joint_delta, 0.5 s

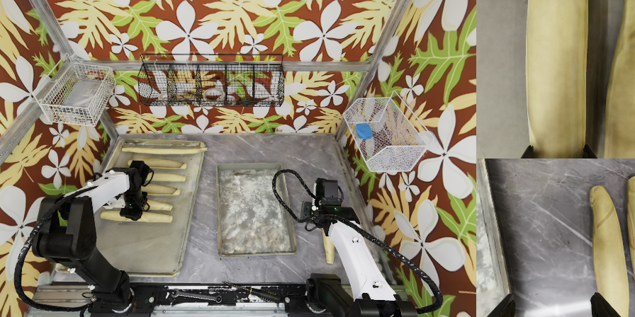R joints -3 59 40 -41 3 7, 252 -320 116, 47 -8 -88, -18 -98 -1, 54. L joints -4 97 61 -56 -13 -91, 275 327 53, -4 23 -97, 100 -5 -5, 35. Camera -118 -57 881, 63 0 -78, 0 -100 0

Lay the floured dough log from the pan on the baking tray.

R214491513450348210499 L499528443591500499513
